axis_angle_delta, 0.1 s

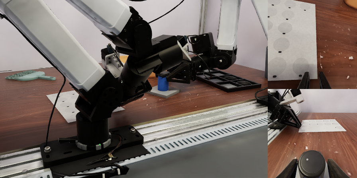R 220 3 56, -8 98 -17, 100 7 -2, 52. L 137 190 36, 75 -5 -66, 10 -98 19, 17. Camera -429 419 266, 86 -41 -32, -43 -90 0

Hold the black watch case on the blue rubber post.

right position: 0.0 0.0 0.1; rotation: 0.91 -0.41 -0.07 0.1; gripper: 3.8
left position: -0.2 0.3 0.0; rotation: -0.28 0.44 0.85 1.0; gripper: 1.7
